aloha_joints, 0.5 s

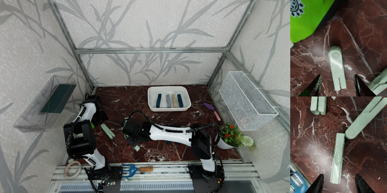R joints 71 117 96 -46 7 19, 177 142 103, 23 33 -92, 78 -63 -3, 49. L joints 13 95 69 -59 1 -26, 301 371 86, 7 1 -100, 63 -78 3, 54. Camera -121 61 882, 64 0 -77, -1 -100 -1
[0.227, 1.665, 1.206, -1.033, 0.014, -0.459, 0.57, 1.235, 2.035, 1.668, -0.798, 0.117, 0.330, 0.52]

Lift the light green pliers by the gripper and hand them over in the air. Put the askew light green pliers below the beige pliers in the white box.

[0.223, 1.718, 1.203, -1.040, 0.013, -0.552, 0.57, 1.256, 2.113, 1.684, -0.757, 0.194, 0.438, 0.52]
